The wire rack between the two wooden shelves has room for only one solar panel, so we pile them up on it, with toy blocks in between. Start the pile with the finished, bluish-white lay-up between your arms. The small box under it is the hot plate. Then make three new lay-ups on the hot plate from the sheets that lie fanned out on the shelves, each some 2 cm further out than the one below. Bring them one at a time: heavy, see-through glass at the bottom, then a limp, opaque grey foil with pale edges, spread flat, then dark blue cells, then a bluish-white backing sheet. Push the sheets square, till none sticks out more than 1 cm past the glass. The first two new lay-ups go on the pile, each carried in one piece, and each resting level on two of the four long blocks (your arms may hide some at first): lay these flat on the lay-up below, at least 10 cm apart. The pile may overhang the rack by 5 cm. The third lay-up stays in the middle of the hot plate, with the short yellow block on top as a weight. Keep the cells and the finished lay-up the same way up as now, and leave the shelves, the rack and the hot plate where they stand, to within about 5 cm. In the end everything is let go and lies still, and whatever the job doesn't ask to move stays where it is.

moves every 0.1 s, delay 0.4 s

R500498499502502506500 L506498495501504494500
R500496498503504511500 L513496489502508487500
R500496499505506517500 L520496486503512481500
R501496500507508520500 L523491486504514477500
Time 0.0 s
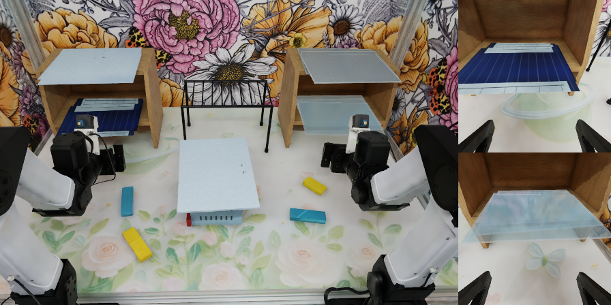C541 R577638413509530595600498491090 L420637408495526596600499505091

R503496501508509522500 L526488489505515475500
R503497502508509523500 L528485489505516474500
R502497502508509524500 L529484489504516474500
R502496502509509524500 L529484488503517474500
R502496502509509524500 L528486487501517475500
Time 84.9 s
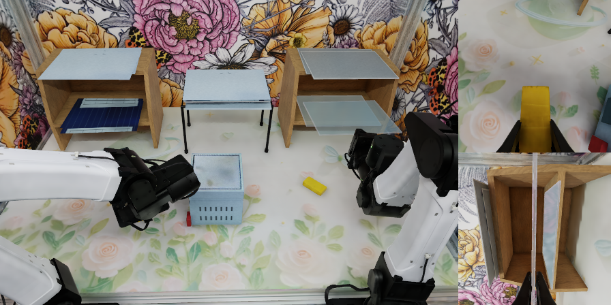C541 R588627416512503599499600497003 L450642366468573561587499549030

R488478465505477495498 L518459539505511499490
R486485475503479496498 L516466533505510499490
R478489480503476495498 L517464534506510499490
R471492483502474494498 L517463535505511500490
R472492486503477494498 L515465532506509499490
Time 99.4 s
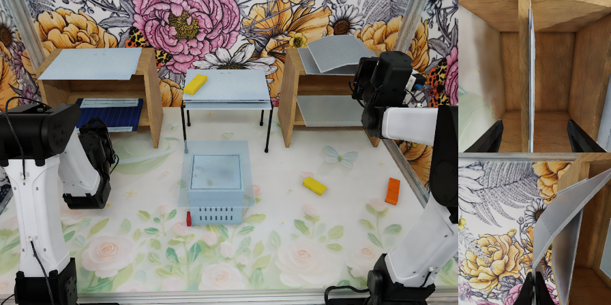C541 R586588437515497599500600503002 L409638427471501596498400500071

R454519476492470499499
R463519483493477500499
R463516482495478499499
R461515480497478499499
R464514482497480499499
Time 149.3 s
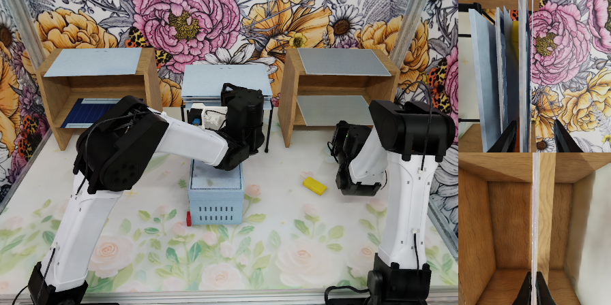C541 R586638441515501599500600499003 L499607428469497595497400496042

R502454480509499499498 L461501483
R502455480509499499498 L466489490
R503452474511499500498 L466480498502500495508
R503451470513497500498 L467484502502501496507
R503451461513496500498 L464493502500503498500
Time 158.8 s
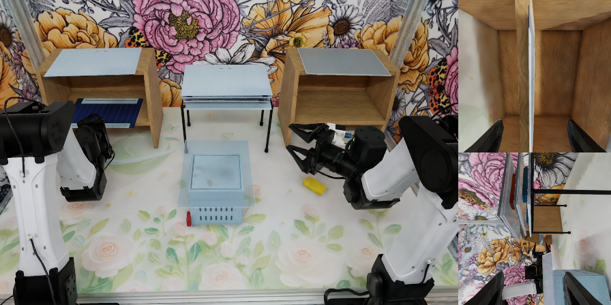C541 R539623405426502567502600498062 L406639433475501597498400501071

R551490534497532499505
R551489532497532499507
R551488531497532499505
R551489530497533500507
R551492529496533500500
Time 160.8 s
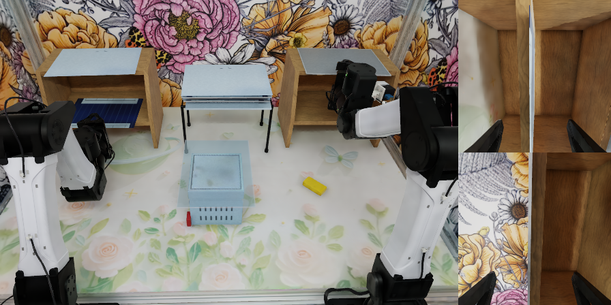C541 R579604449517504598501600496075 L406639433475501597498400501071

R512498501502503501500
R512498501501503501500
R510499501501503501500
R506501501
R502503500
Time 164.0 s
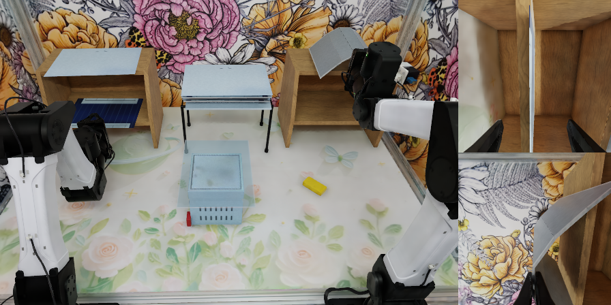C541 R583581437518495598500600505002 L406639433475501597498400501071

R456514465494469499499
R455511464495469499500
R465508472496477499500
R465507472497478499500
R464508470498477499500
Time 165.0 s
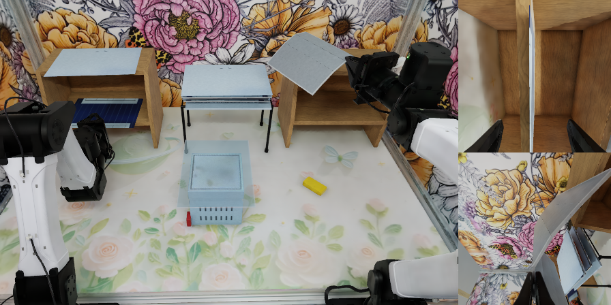C541 R565575412465499593500600501002 L406639433475501597498400501071

R467505466500477499500
R472505470500481499500
R470505467500479500500
R467505465500477500500
R472506470500481500500
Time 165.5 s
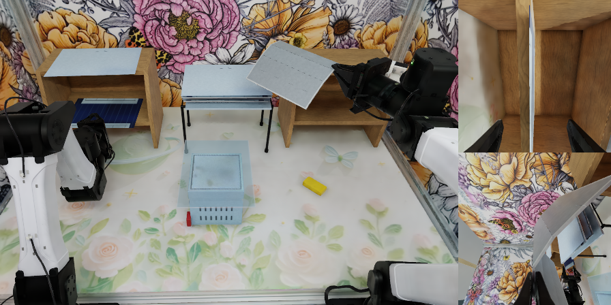C541 R555576403444499583500600501002 L406639433475501597498400501071

R469506468501478500500
R467508465502476501500
R462514464502473501500
R460518464502472501500
R470513472503479500500
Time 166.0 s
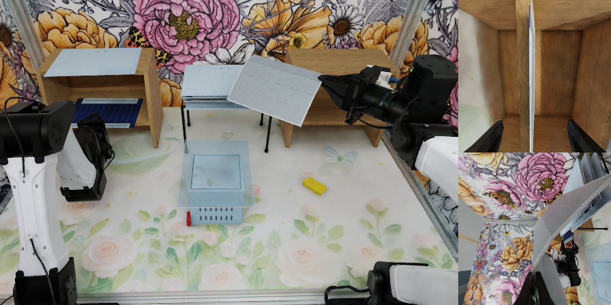C541 R546577394426499568499600500002 L406639433475501597498400501071

R472518480503482500500
R473525485503483500500
R471532487502483500500
R473536492501485500500
R475534495503487500500
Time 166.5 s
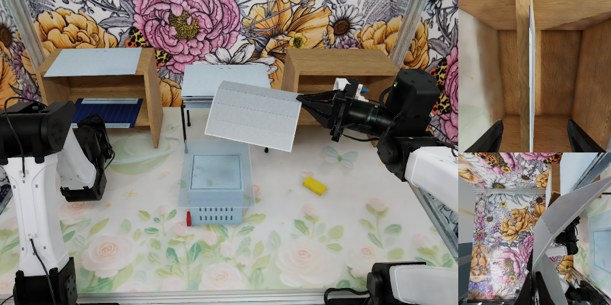C541 R535583384410498544498600500002 L406639433475501597498400501071

R477532497505489500500
R484521496505492500500
R486521497506493500500
R487524498507494500500
R484535500505494500500
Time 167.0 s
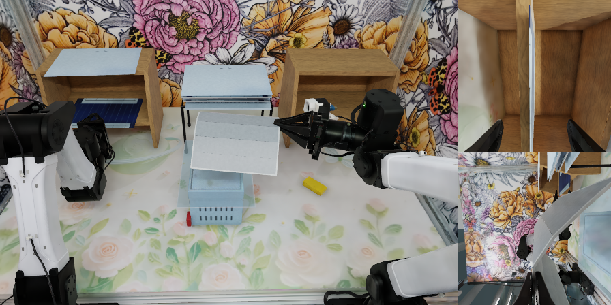C541 R524599384404500527499600496002 L406639433475501597498400501071

R488528497504495500500
R492526496506496500500
R496522495508497501500
R496528495507498500500
R496528493505498500500
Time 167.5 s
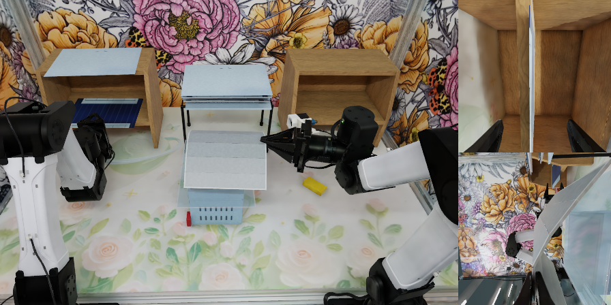C541 R519612386402501520500600494002 L406639433475501597498400501071

R496519493506498500500
R497513494507498501500
R497511494506498501500
R497510493504498500500
R498509493503498500500
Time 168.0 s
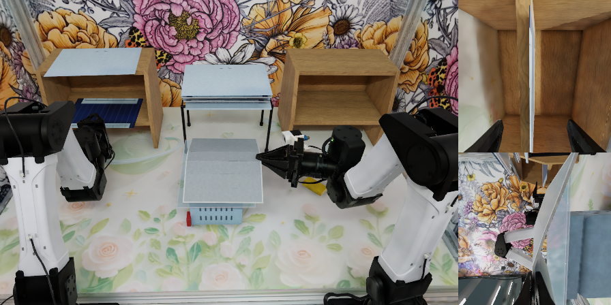C541 R518625386402501519500600495002 L406639433475501597498400501071

R498508493503498500500
R498510493
R498511493
R498508493
R498505493
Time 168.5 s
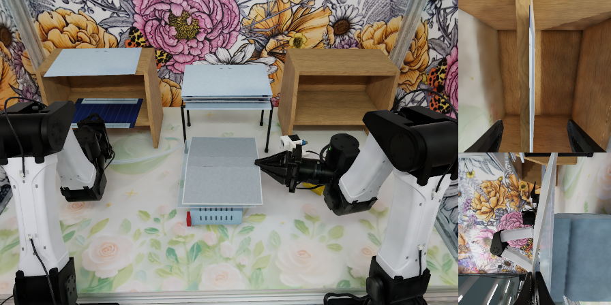C541 R518629387402499518499600499002 L406639433475501597498400501071

R498503493
R498503493
R498504493
R498504494
R498502496
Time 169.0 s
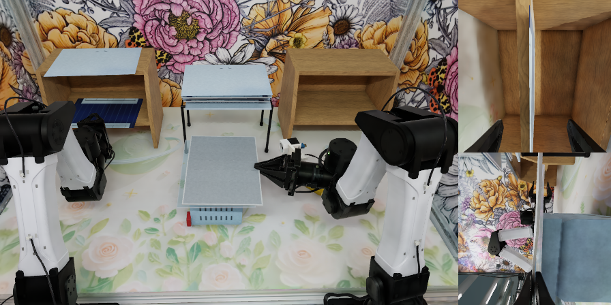C541 R518631387402499518499600500002 L406639433475501597498400501071

R499501498
hold
hold
hold
R500500500500500500519
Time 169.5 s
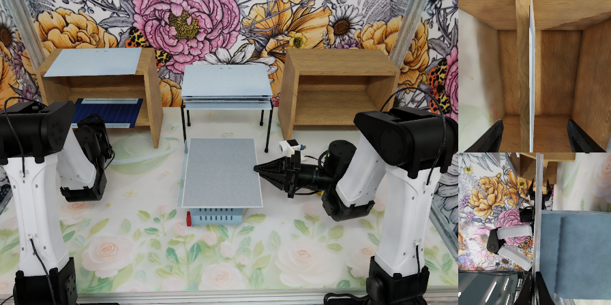C541 R517632385401499517499600500002 L406639433475501597498400501071

R500500500499500500519
R514501501500500499515
R526501501500499499500
R526501501
R518499510500505500500
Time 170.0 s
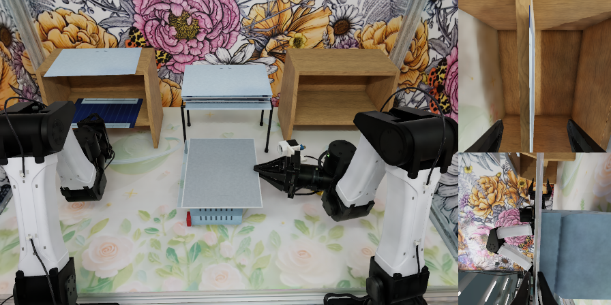C541 R517632385401499517499600501012 L406639433475501597498400501071

R505498514500509500500
R500498513500508501500
R500498511500507500480
R500498508500505500480
R495498507499504501494
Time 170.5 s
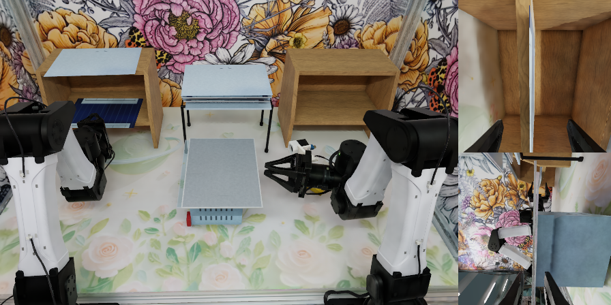C541 R524633386402500518500600501020 L406639433475501597498400501071

R491498505499504501500
R489498505499504501500
R494498506499504501500
R496498507499505501500
R496498507499505501500
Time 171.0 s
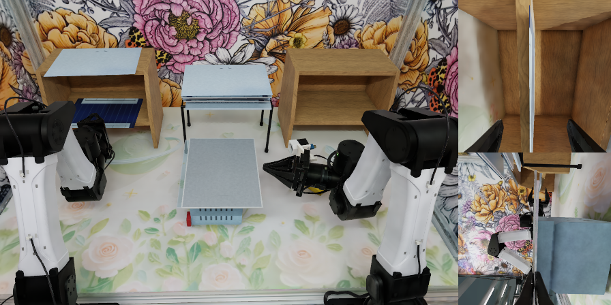C541 R522633388402500522500600501000 L406639433475501597498400501071

R493498506499505501500
R492498506499504501500
R494498506499504501500
R498498507499504501500
R500498507499504501500
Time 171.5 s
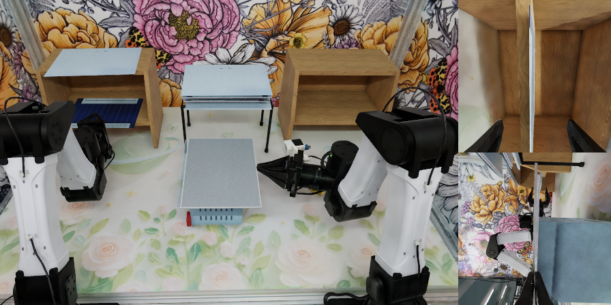C541 R519633387403499523500600501000 L406639433475501597498400501071

R501498507499504501500
R501498506499503501500
R501498506
R500498504
R500498504
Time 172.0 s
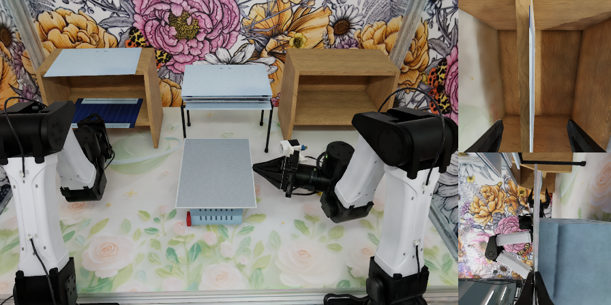C541 R517633387403499524500600501000 L406639433475501597498400501071

R500498503
R500498502
R500498501
hold
hold
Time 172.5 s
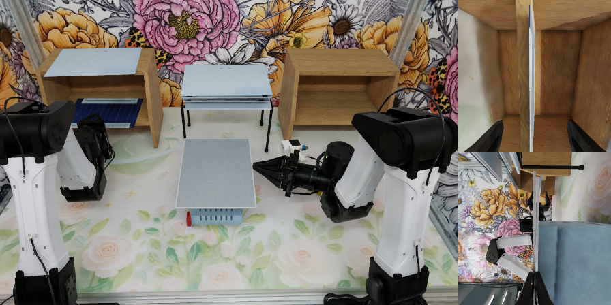C541 R517632388404499526499600499000 L406639433475501597498400501071

hold
R511499498501500499514 L500500500500500500460
R521498496502501498506 L499499500500500500460
R526500496506502494505 L499499500500500500460
R527503496510504490500 L499499500500500500469
R520506497513503486508 L499499500500500500478
R516512498513503484507
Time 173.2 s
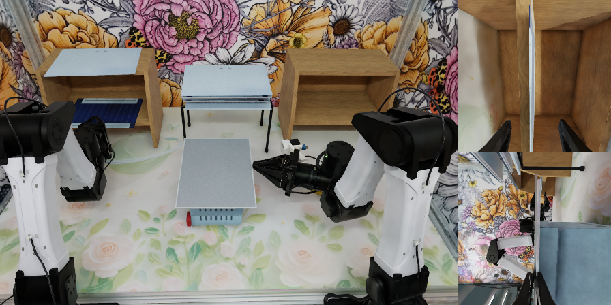C541 R518632389404499527499600500006 L406639433475501597498400501043

R515517499512504482509
R515520501511504482506
R516519502511504481509
R518519504512504481507
R519516505513504481510 L499490489
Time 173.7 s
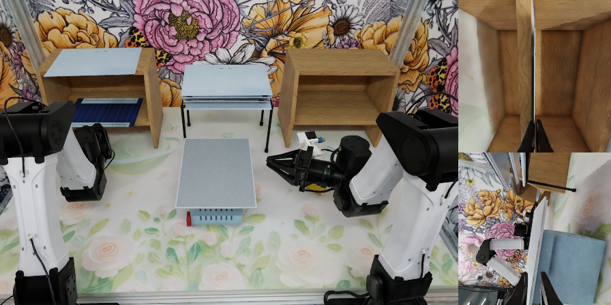C541 R526631390406505534511598515013 L406639433475502597498400501004

R519514506513503481507 L499480478
R517511504512502482509 L499476466501503500498
R515509503510501484506 L499475462502505500498
R514508502509501485500 L499482461501506500498
R511507501506501489500 L502490473501506500498
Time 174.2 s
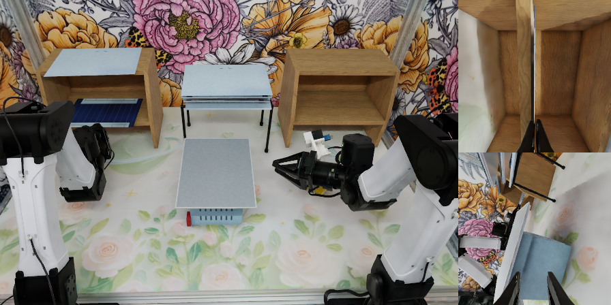C541 R531637392410519540532591528028 L406639431475502597498400502004

R511506501506500489507 L503491473501508500498
R512504502506500489507 L502491470501510500498
R513502503508500488500 L500489461501511501498
R511500502506500490500 L502487472502510501498
R512502501506499489506 L506488473501515501498
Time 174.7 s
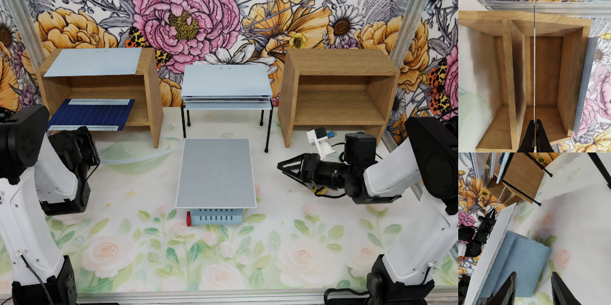C541 R534640393415528544546581537035 L404630417477501597498400501004

R514504502507499487506 L508492470500520501498
R513503502506499487500 L507496470499519500498
R515504501507499485507 L518496472499524500498
R516505501507498483507 L529499476498529500498
R519506502508497481510 L541501475497533499498
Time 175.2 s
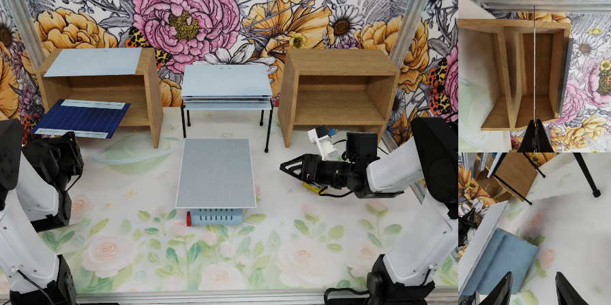C541 R537642395419536547556570543045 L401625403487499599498400499004

R520507502508497479507 L547502475497533499498
R521508501507496479510 L555503476497534498498
R520508499506495479507 L555504477497532498498
R516506498504496484500 L542505483497524498498
R516506498503495484506 L542505483497523497498
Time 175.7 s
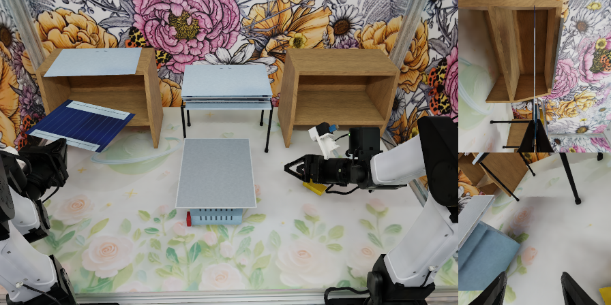C541 R542644397426545550567554551058 L405621393511498599499400498004

R517506497503494484506 L545504483497524497498
R515504498502495487500 L539503485497520497498
R516506497502495486507 L540501484498521498498
R516509496500494484507 L541501483498522498498
R514509495499495487500 L535503486498519498498
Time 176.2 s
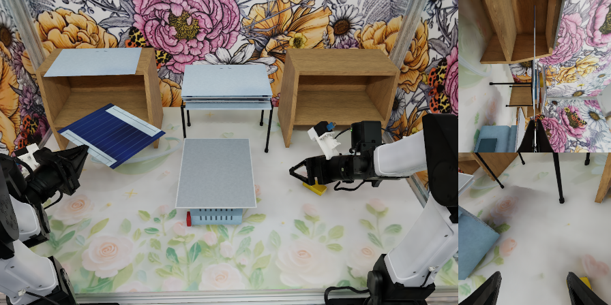C541 R547647399435557551574534558070 L420621386542499591499400499004

R516510497499494486506 L537503485498521498498
R518514495498493484506 L539501485498522499498
R520521495498491482509 L546501486499526499498
R521525495498490481506 L548499488500528499498
R517532494497492486500 L547499496501527500498
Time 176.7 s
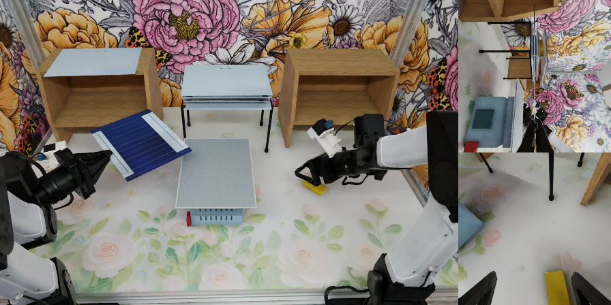C541 R552648401443564551575516564079 L435620382563498577498400499004

R512536493497494490500 L547497501503526500498
R507528493497496495500 L534495503504519500498
R504520494498497498500 L531502507503516500498
R503514493 L529506508502514500498
R502513492 L530509511501514500498
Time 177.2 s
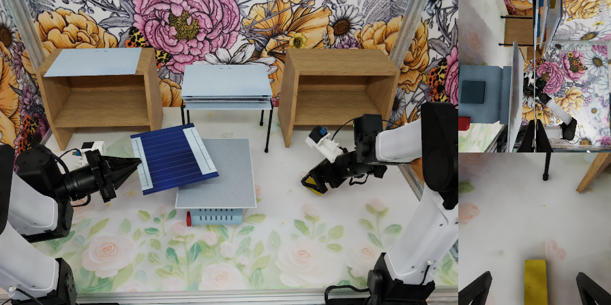C541 R558656402453575546571501571089 L453622378585499552497400503004

R502512490 L525507508502512500498
R501511489497500501500 L516509506502508500498
R501510488497500501500 L510511504503505500498
R501509488496500501500 L507513502502504500498
R501509489496500501500 L507511502502503500498
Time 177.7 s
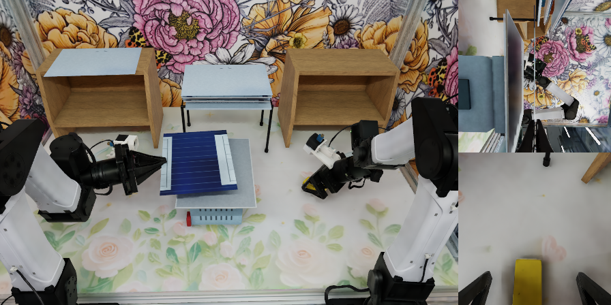C541 R559662403454576546569497573089 L465624381594500533498400504003

R501509489496500501500 L506508502503503500498
R501509489496500502500 L507507502504503500498
R500508489496500502500 L506509502503503500498
R500505493497500502500 L506509502503503500498
R499503495 L506507502503503500498
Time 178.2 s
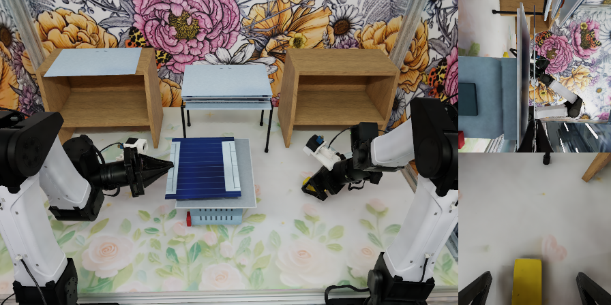C541 R559662403455576547569496573089 L468629382596500529499400504003

R498502495 L505504501503502500498
R498502495 L505502501503502500498
R498501496 L504502500
R498501497 L504503501
R498500498 L504503501
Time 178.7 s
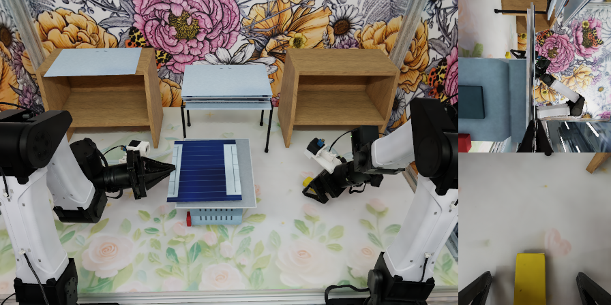C541 R560664401455577545569498572089 L469632383596500528499400504003

R499501498 L504502501
L502501500
hold
hold
hold
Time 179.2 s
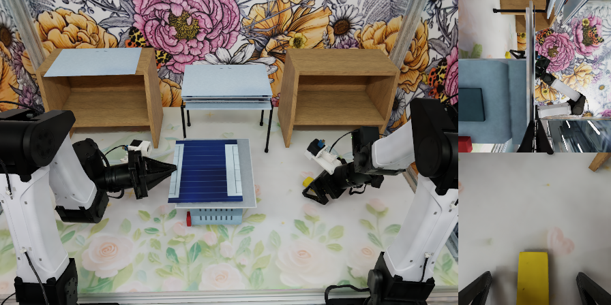C541 R559664400454577545569500572089 L470632383596499527499400502003

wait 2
L500499500500500500518
L500498500500500500518
L486499500500500500513
L473501500
L474501500
